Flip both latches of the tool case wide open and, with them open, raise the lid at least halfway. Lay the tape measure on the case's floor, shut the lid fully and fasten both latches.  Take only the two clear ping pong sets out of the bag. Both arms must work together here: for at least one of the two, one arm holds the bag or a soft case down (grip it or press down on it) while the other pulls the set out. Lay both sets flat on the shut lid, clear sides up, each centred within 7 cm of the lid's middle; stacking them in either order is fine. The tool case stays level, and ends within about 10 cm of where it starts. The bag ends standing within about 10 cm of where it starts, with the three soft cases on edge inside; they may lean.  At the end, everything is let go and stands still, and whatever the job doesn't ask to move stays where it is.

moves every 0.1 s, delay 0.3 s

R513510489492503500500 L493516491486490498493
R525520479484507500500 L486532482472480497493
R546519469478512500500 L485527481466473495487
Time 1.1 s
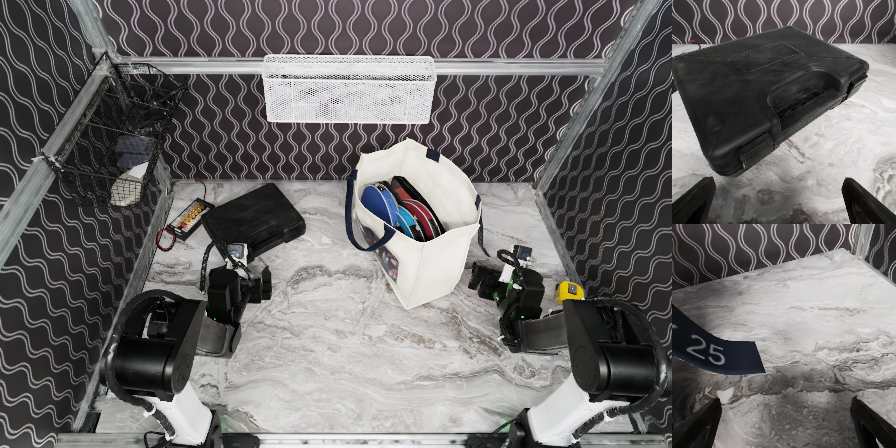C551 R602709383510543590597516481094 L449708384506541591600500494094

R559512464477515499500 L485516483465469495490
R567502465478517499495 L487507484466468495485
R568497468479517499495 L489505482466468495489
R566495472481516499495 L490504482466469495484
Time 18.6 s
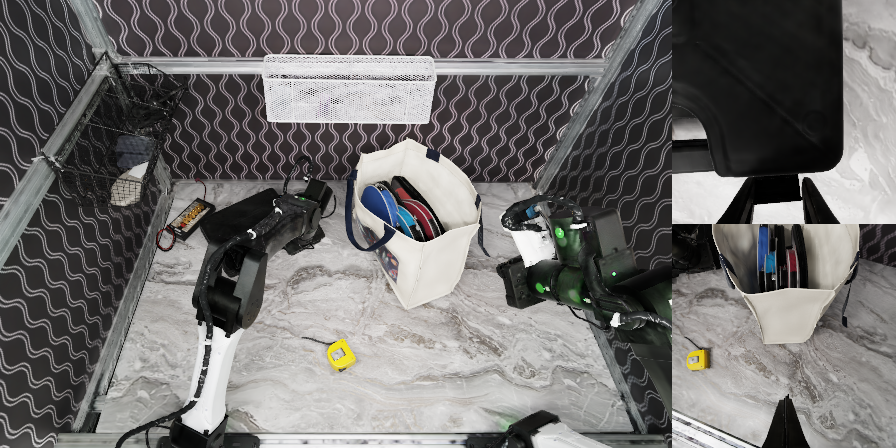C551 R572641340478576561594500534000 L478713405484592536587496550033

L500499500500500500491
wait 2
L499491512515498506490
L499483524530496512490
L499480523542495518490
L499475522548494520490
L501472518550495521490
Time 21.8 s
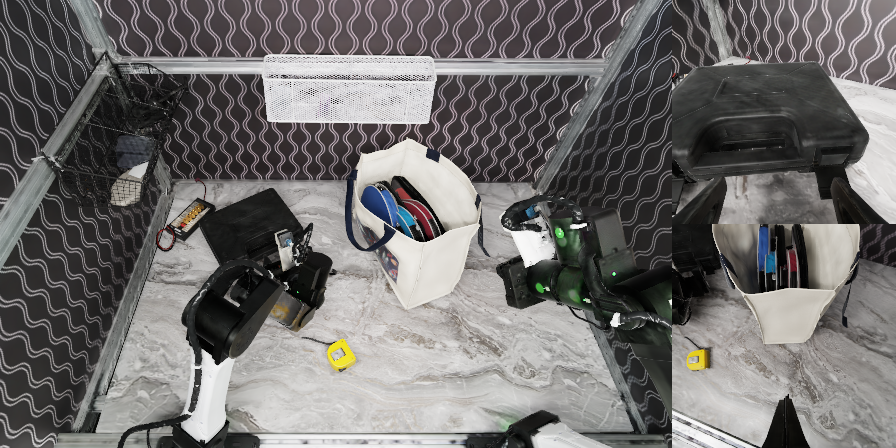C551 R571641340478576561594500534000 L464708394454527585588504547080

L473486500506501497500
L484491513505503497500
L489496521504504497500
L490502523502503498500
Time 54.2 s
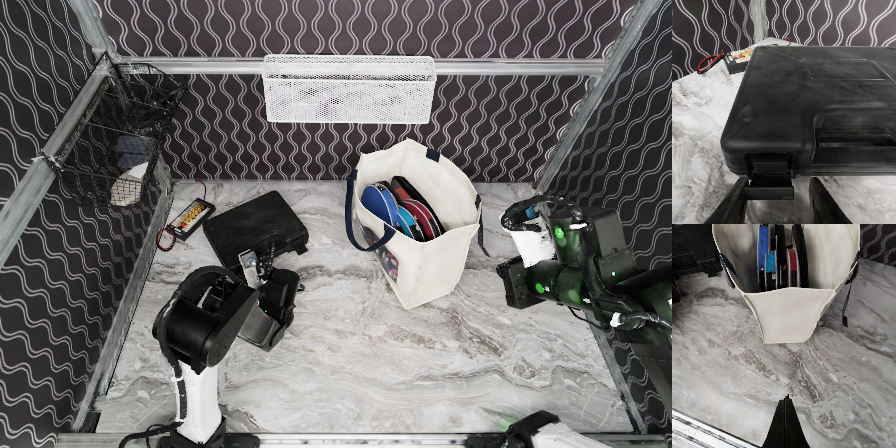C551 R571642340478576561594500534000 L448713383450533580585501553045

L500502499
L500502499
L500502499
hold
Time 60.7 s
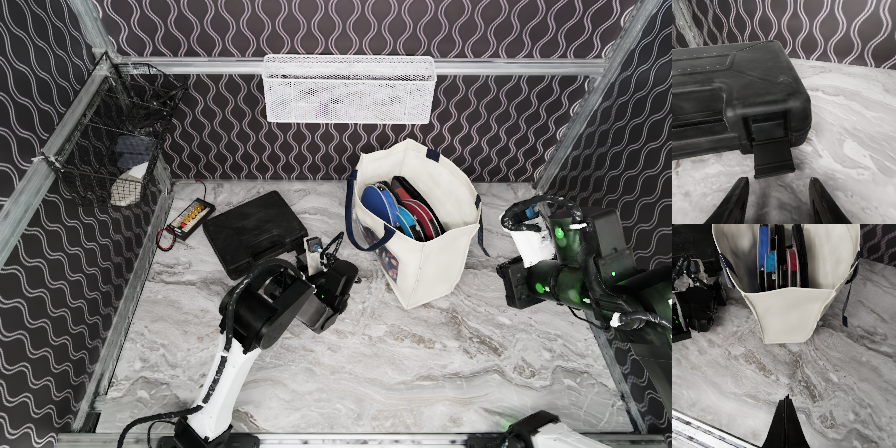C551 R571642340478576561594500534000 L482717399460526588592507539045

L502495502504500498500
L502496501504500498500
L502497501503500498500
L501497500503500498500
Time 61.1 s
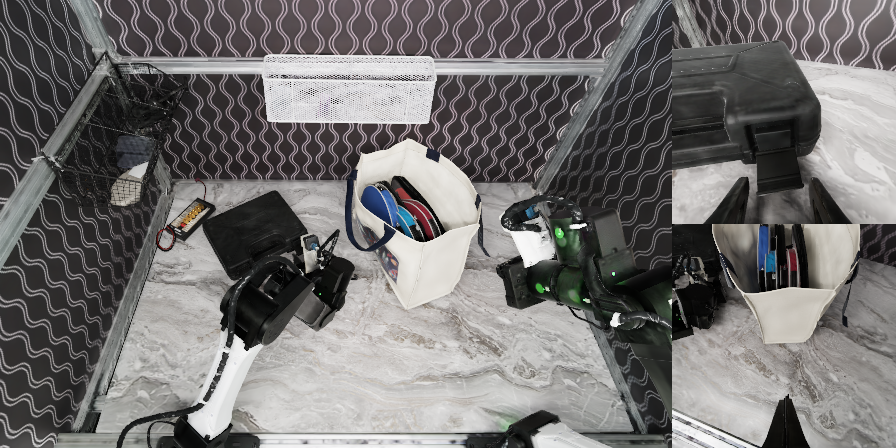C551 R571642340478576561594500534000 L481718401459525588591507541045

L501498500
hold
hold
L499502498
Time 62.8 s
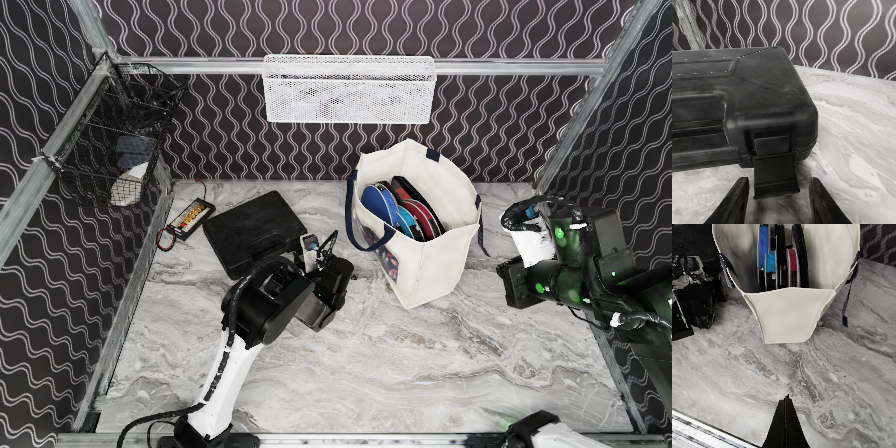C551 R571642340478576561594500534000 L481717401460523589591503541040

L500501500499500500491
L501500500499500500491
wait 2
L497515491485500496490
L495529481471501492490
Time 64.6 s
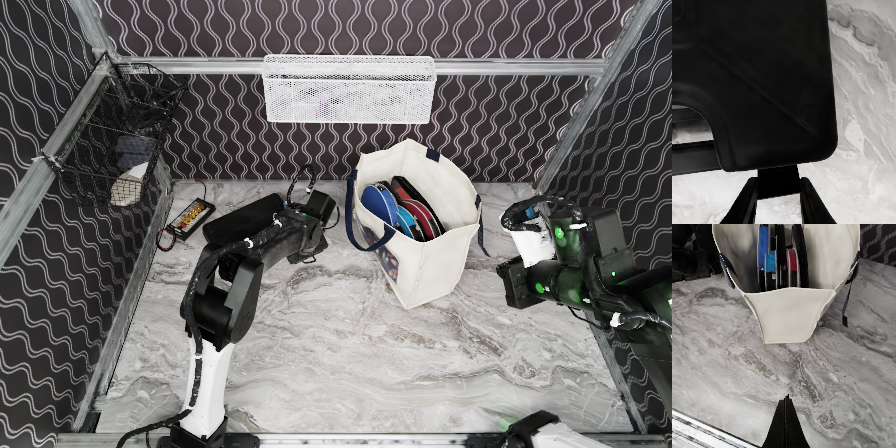C551 R571642340478576561594500534000 L481712399489591540589491545032

L498501503499501499515
L497501503500501500515
L498501504500501500511
L499500506
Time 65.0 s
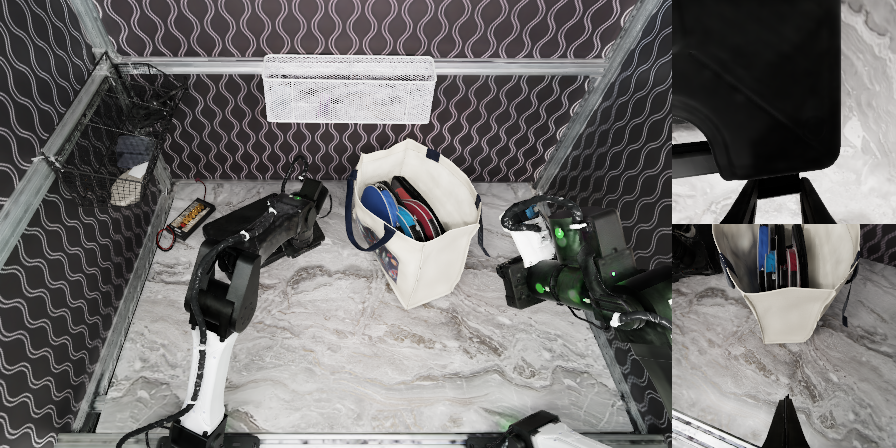C551 R571642340478576561594500534000 L481712400495595530588490546033

L500499507
L502499507
L500492518516497505500
L498485529530493511500
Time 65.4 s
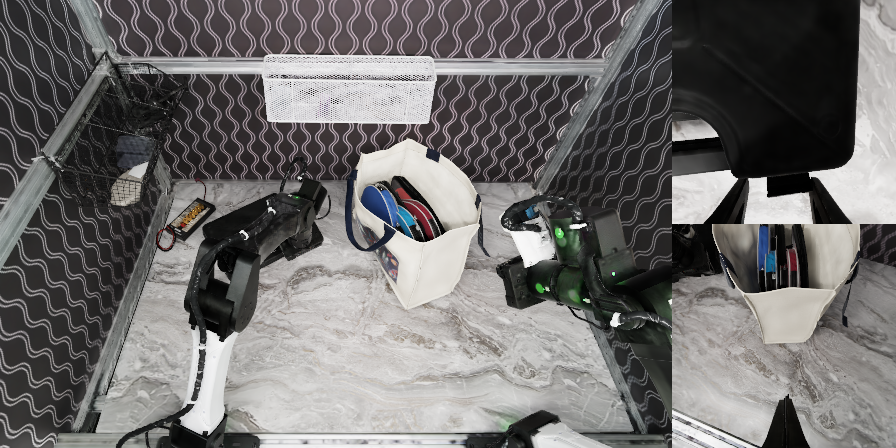C551 R571642340478576561594500534000 L480712398494596528588492547045

L497482525540491518500
L499470522547489521500
L501459519551489521500
L502453516552489520500
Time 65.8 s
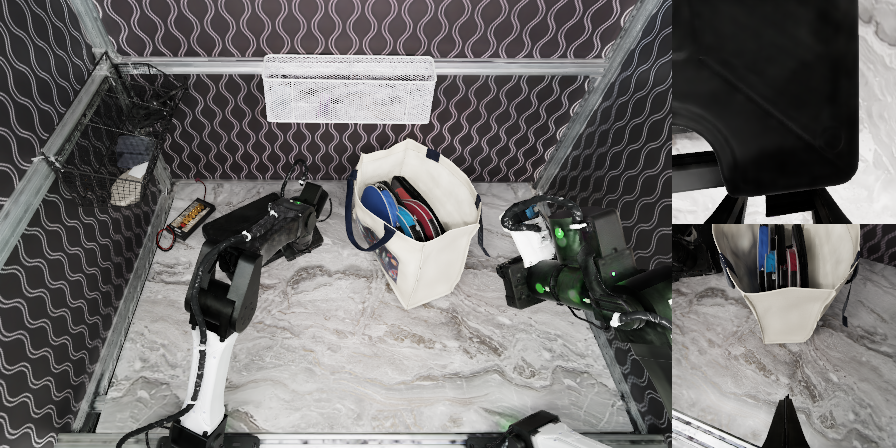C551 R571642340478576561594500534000 L479715401488592537588493547045

L502456511550489519500
L501459506547489519500
L501469502538492516500
L500483498530494514500
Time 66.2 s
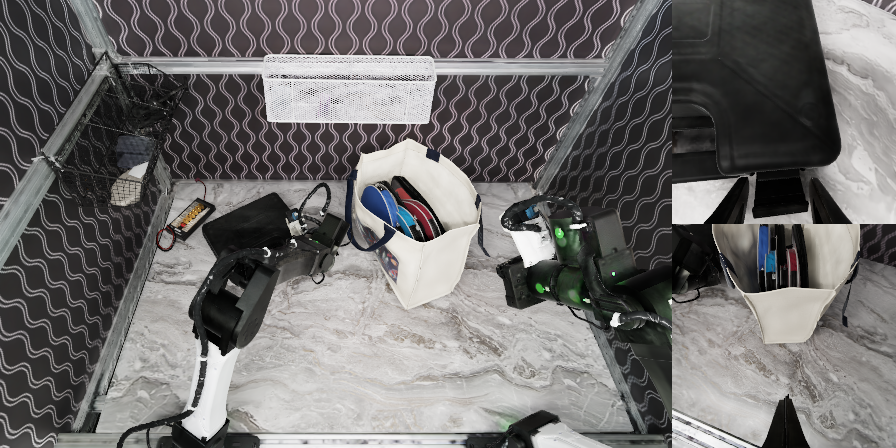C551 R571642340478576561594500534000 L480715402469571563588496547045

L496500498516496510500
L494508500507497506500
L496502501504498502500
L498497499503499501500
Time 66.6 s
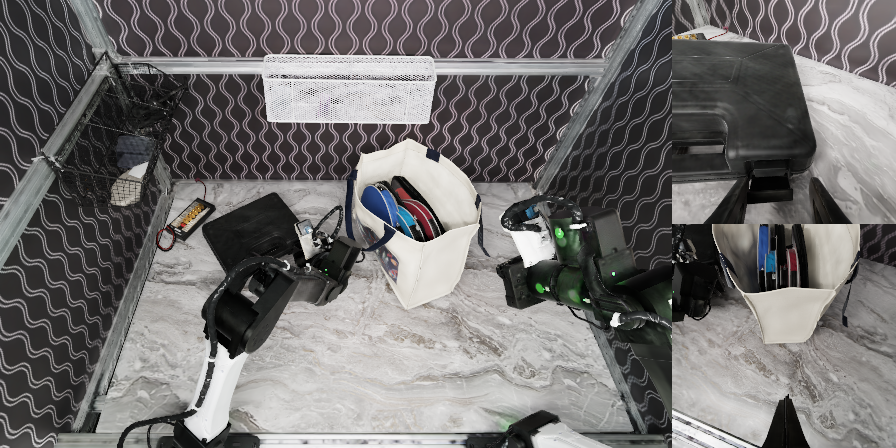C551 R571642340478576561594500534000 L481712402456537582587496548045

L498495499503498500500
L497495498503498500500
L497496498503498500500
L497496498503498500500
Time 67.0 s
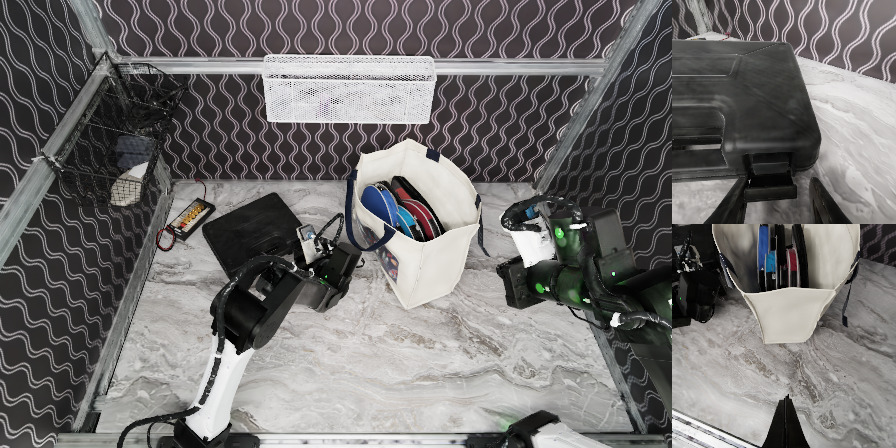C551 R571642340478576561594500534000 L481714402455534583588498548045

L497496498503498500500
L498498498
L499499498
hold
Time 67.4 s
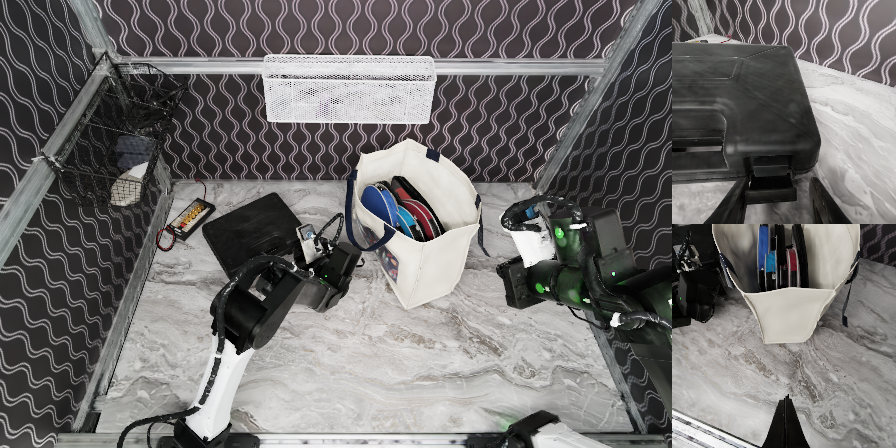C551 R571642340478576561594500534000 L481713403455533583587497549045

hold
hold
hold
hold
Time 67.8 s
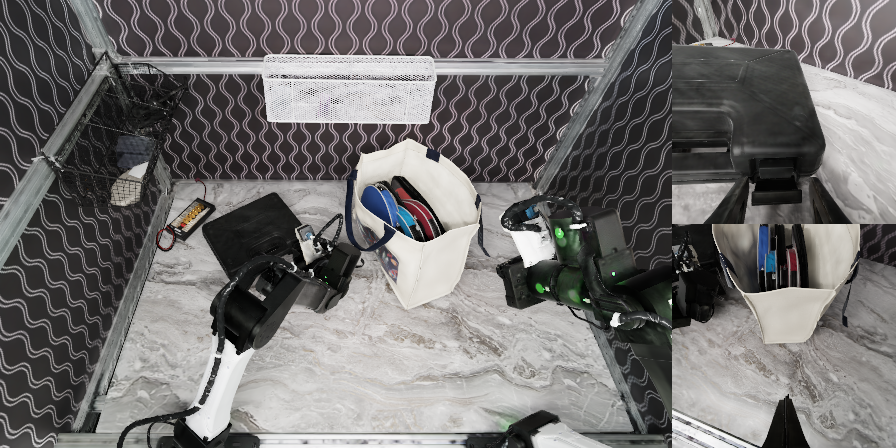C551 R571642340478576561594500534000 L480713402453531583586496550045

L502500498500502497500
L504500496500502494500
L504498495501503494500
L505493496501503493500
L506491498502503494500
L507488502502503494500
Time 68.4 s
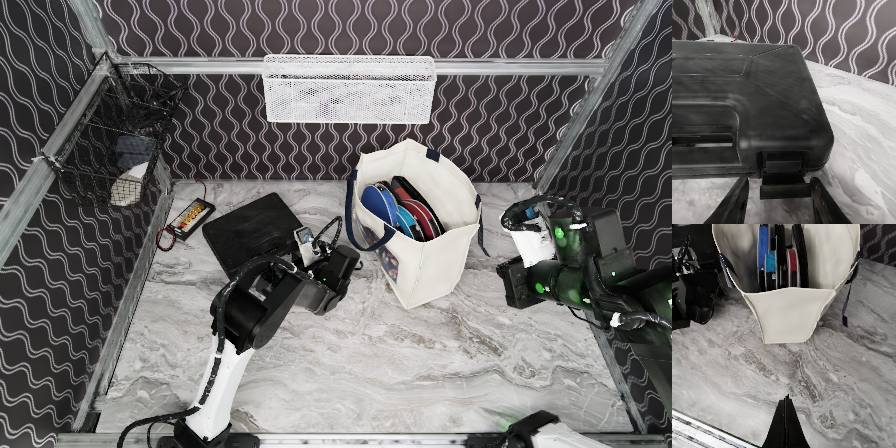C551 R571642340478576561594500534000 L479715401453532582586497550045

L508489503502503495500
L507489503502502495500
L507489502502502496500
L506489502502502496500
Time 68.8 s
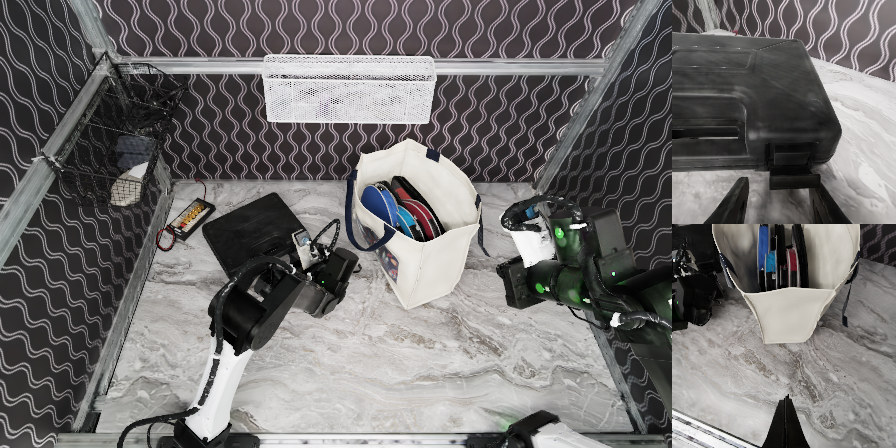C551 R571642340478576561594500534000 L479715400454533582586495550045

L506490502502502497500
L503494502
hold
hold
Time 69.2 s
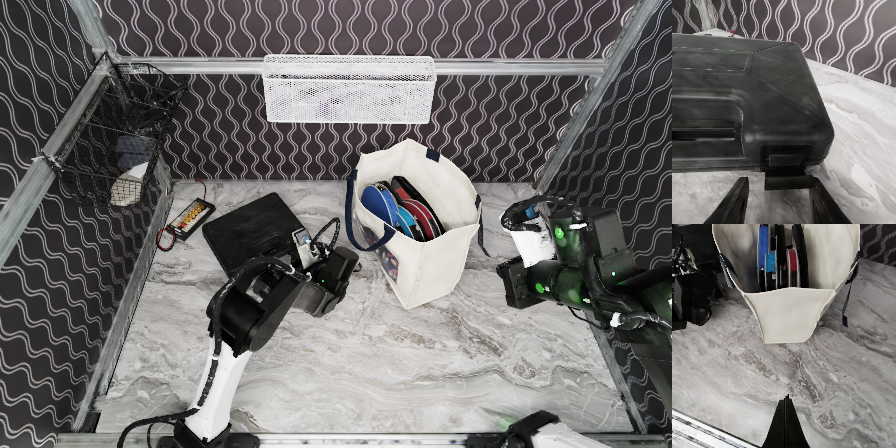C551 R571642340478576561594500534000 L480713400456533583587492549045

hold
hold
hold
L501502499
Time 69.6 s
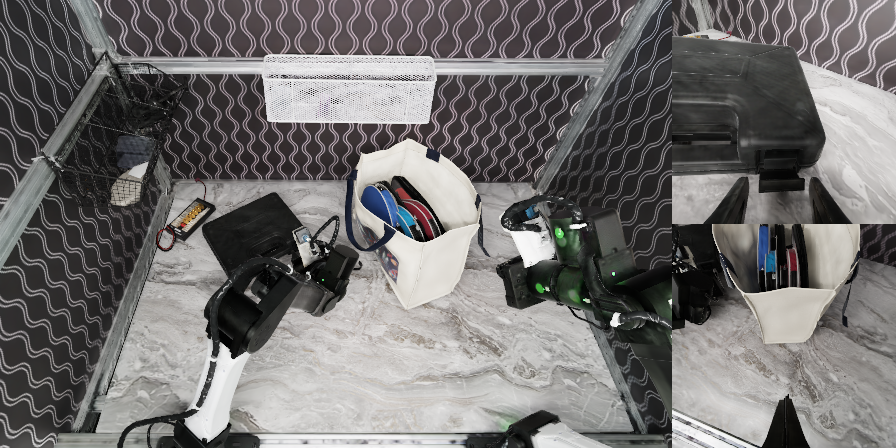C551 R571642340478576561594500534000 L481712400457534584587491548045

L502502498
L502502498
L501502498
L499502499
L499502499
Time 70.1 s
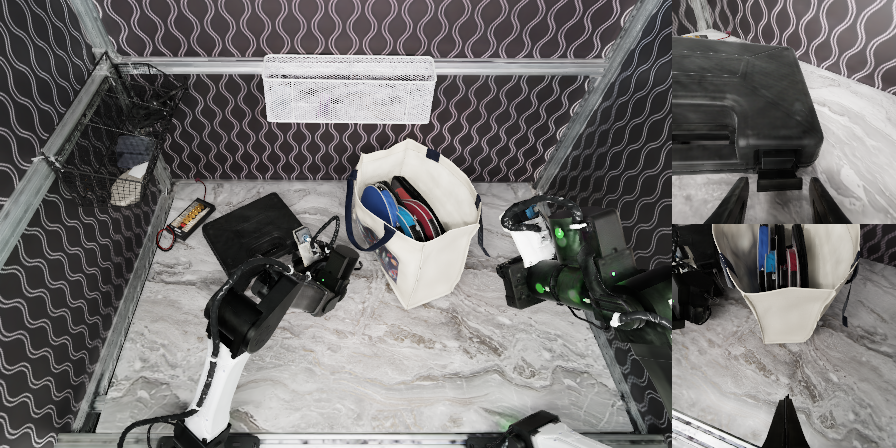C551 R571642340478576561594500534000 L481712400458533584587490548045

L499502499
L499502499
L499502499
L499502499
L499502499
L498502499
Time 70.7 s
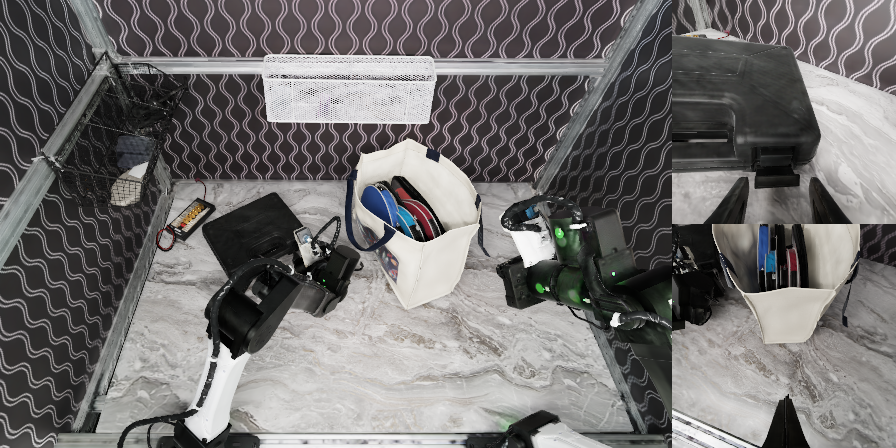C551 R571642340478576561594500534000 L482712400458533584587490548045

L498502500
L499502500
L499502500
L499502500
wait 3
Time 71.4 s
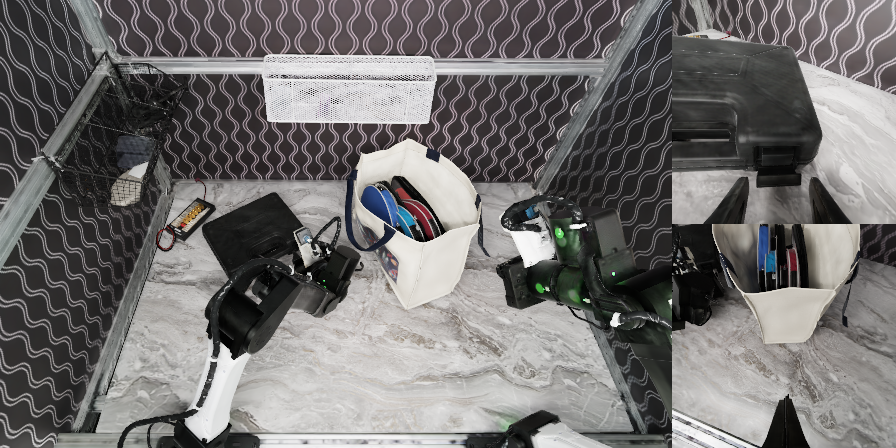C551 R571642340478576561594500534000 L481712400457533584587490548045

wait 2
L500501501500501500476
L500501501500501500476
L500500500500501500487
L501500500500501499491
L501500500500501500491
L501500500500501500491
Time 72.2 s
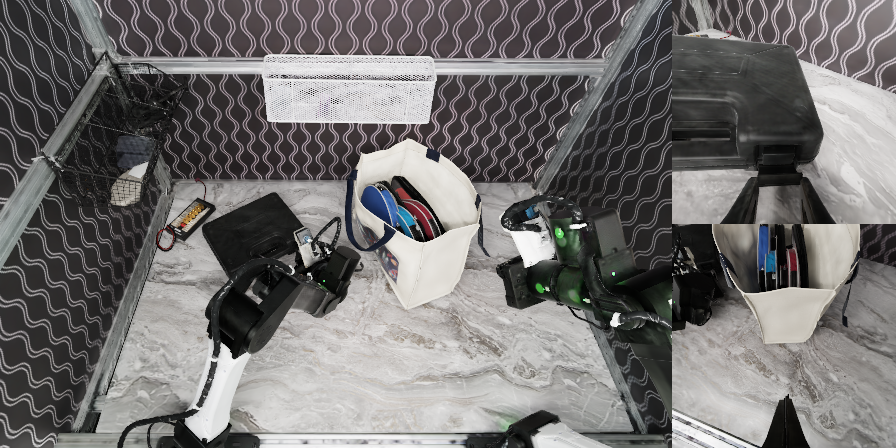C551 R571642340478576561594500534000 L481712400457533584587491548031

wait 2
L498513490485501495490
L496525480470501490490
L497522476460501483490
L497521471452501478490
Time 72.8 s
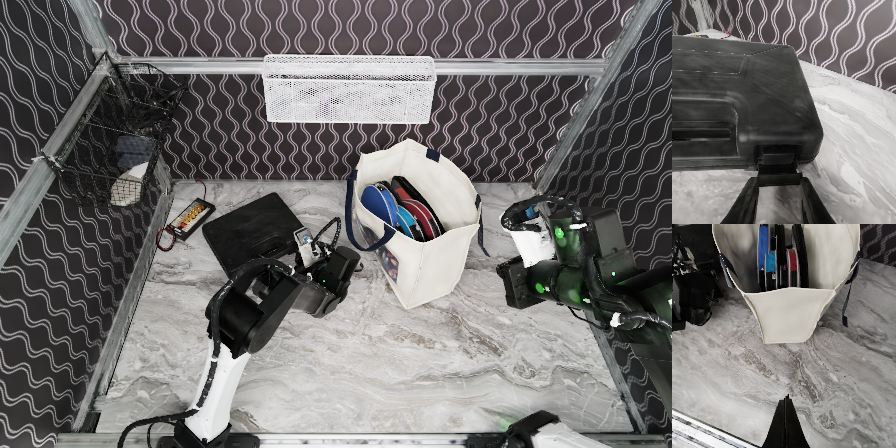C551 R571642340478576561594500534000 L481712400457533584587491548031

L498518470450502476490
L499516468450502475490
L499513471452502475490
L500509473455501475490
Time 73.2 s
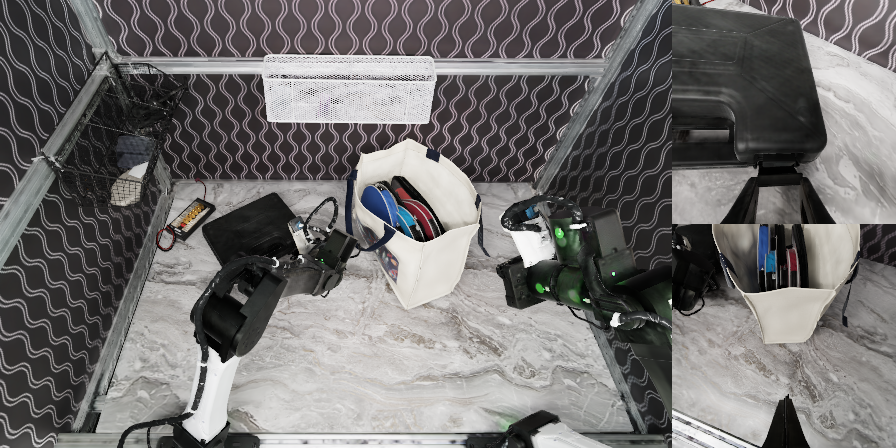C551 R571642340478576561594500534000 L481711401464558573585489551031

L500506485467500481490
L499501496479498486490
L499502494486498491490
L498502493490498494490
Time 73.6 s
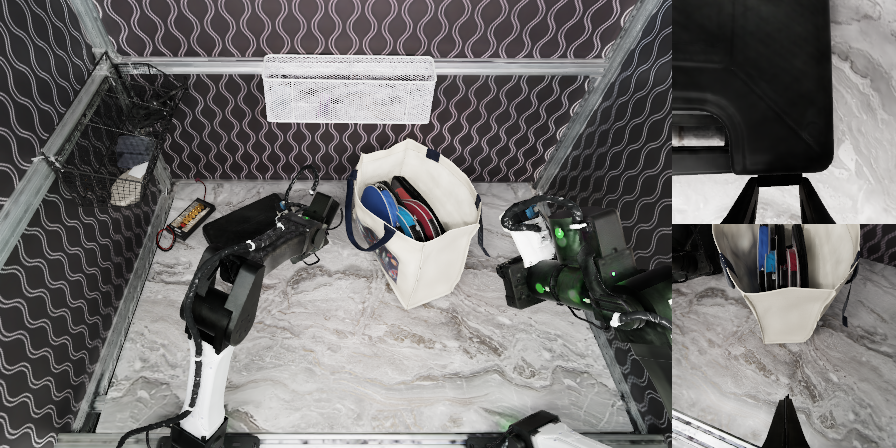C551 R571642340478576561594500534000 L480710401480584550584487553031

L498502492493498496515
L498502492494497497515
L498502493495497497511
L497500495496497499500
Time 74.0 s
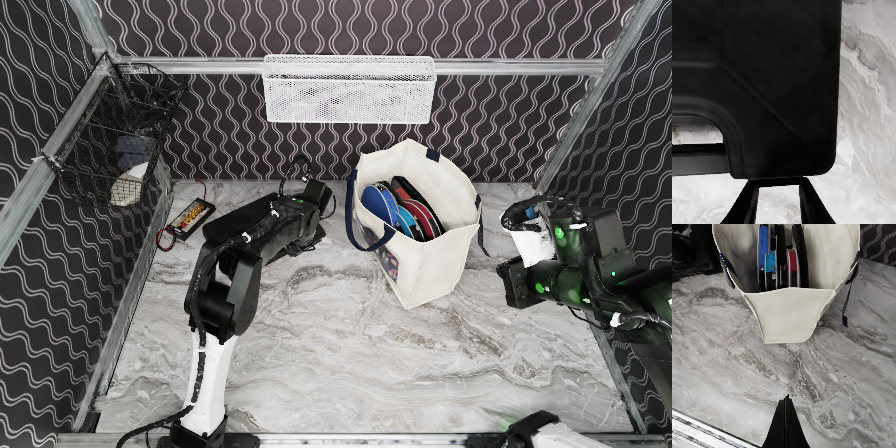C551 R571642340478576561594500534000 L480710402489592538583487555032

L497499497498497499500
L498498498
L503495489
L508491480499499501500
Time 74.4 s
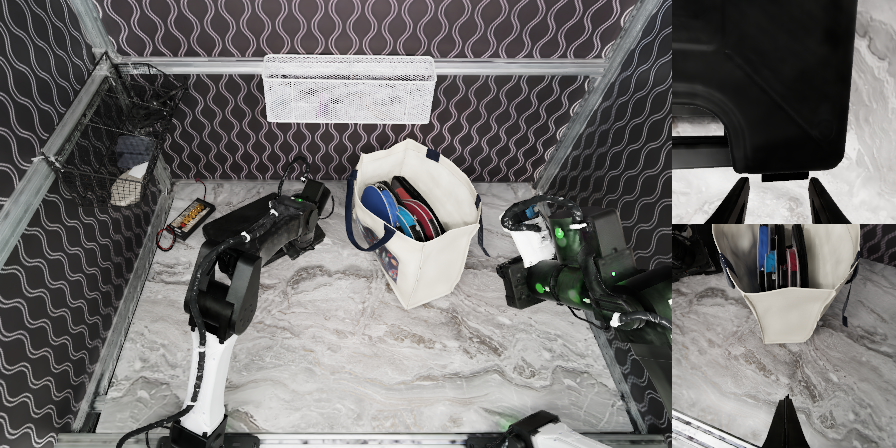C551 R571642340478576561594500534000 L480711401491593534582487556045

L503482474
L496471470500502501500
L490461475503501500500
L487458481505501499500
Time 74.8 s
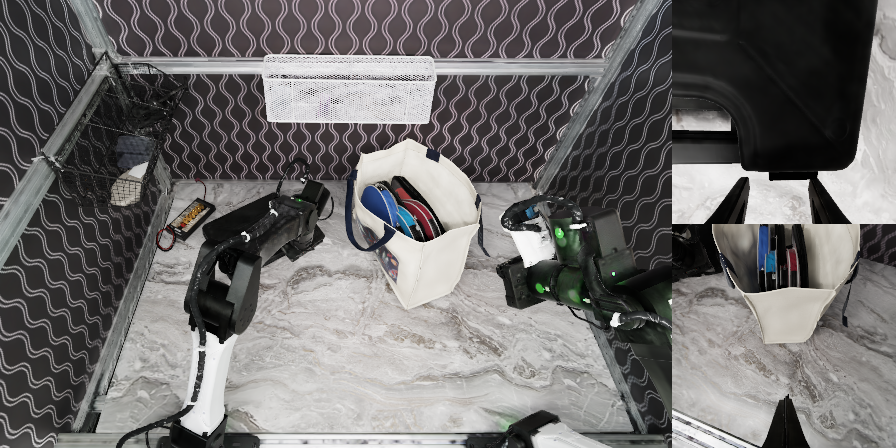C551 R571642340478576561594500534000 L480712399490594532580488559045

L490470488504501500500
L492484492
L496493494
L497496495
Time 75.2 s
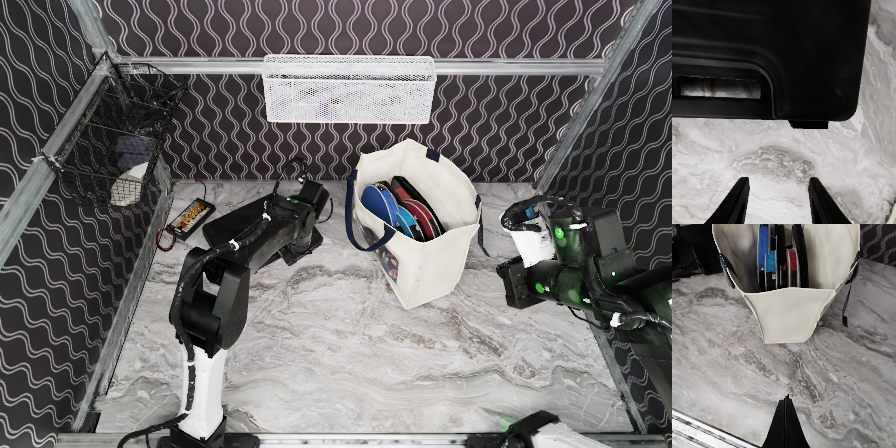C551 R571642340478576561594500534000 L479703391491594533580487558045

L497495496
L498494497
L499492499
L499493500
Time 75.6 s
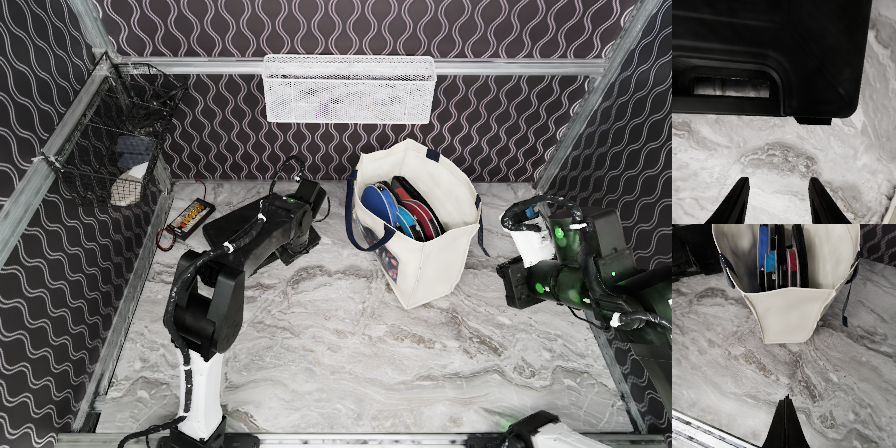C551 R571642340478576561594500534000 L478702390491594532580488558045

L500496501
hold
L500502501
hold
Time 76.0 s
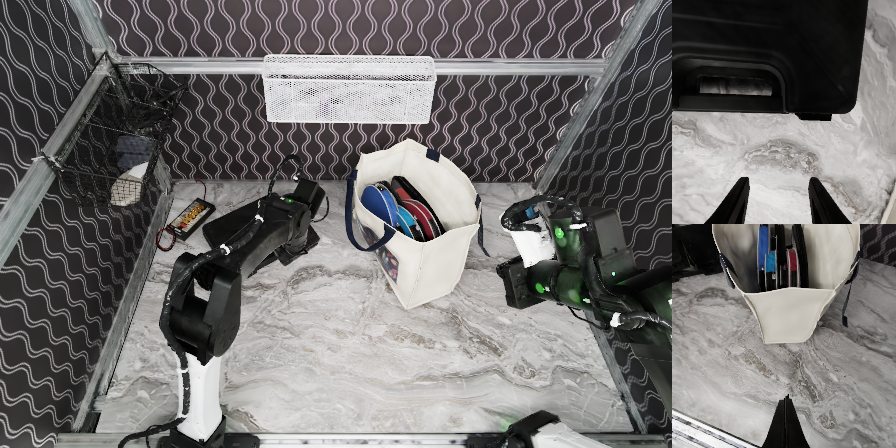C551 R571642340478576561594500534000 L477700389491594533581488557045

hold
L501502501
L501502501
L500502501
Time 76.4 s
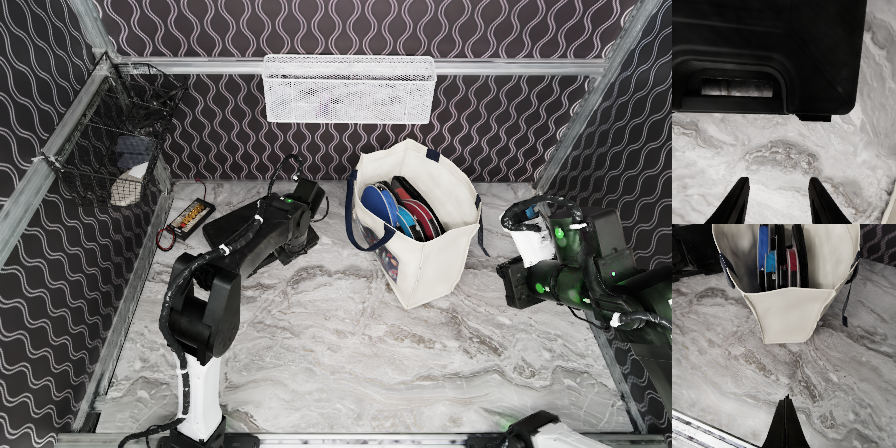C551 R571642340478576561594500534000 L477700389490594533581488557045

hold
L500502500
L501502500
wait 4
R495498513499499499500 L499489488495505506500
R490495526 L497476476490510512500
R482492548498498499500 L505449476493517514500
R477495565496498498500 L514428480499522514500
R473500574496498498500 L523416490509524512500
R474504575497498499500 L526410495516524510500
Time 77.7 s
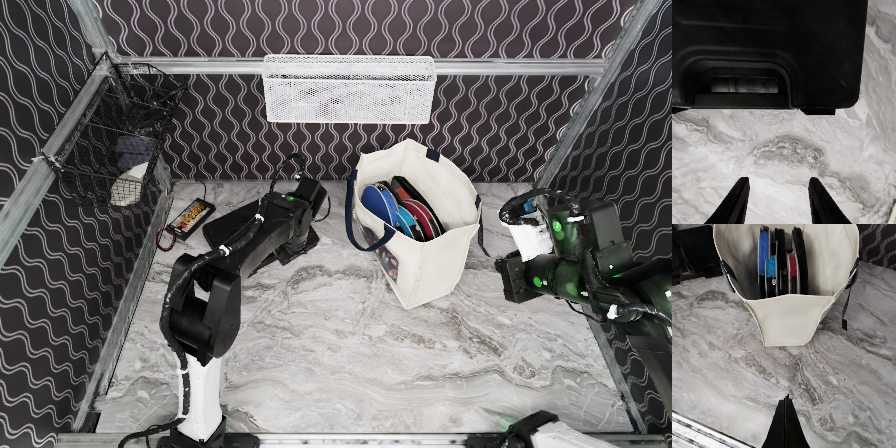C551 R570640344478576561594500534000 L477696387487594531584494554045

R476510571498498499500 L532408504525523509500
R477513570499498500500 L536404511532522507500
R479522565497498499500 L542413524538519506500
R480529561496498499500 L548421536542515504500
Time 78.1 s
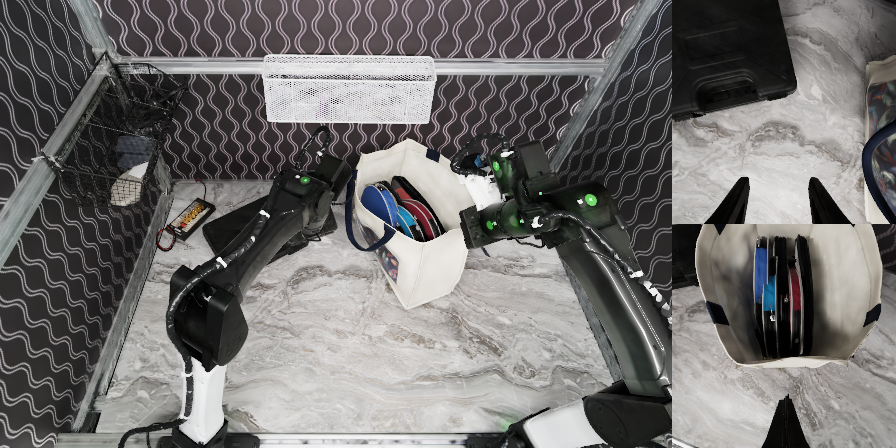C551 R561644368480582553594500535000 L488673387488589544595497531045

R486526546497498499500 L550447544541509504505
R491520533 L551466549540505503505
R496508517 L542498539527503505500
R499499510 L533523529514502506500
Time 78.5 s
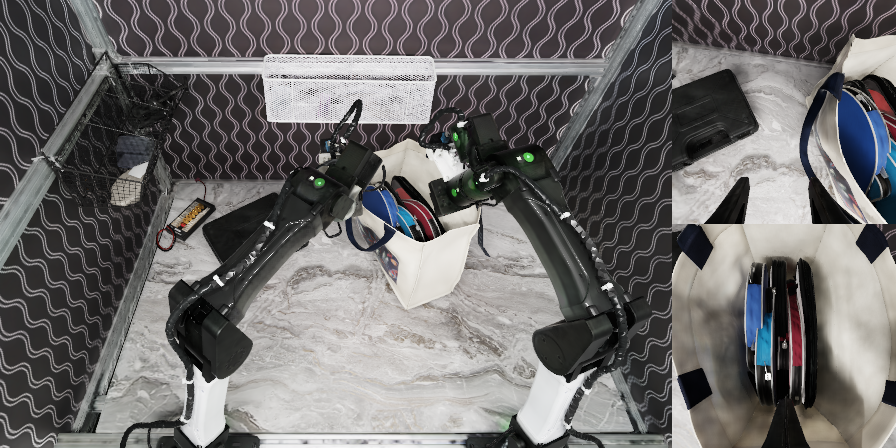C551 R554652389481585549593500536000 L503652392496569573600496509046

R500497506 L519517518508500504500
R500498505 L510502511506500500500
R501499505 L505490507506500498500
R501499504 L504488505505500497500
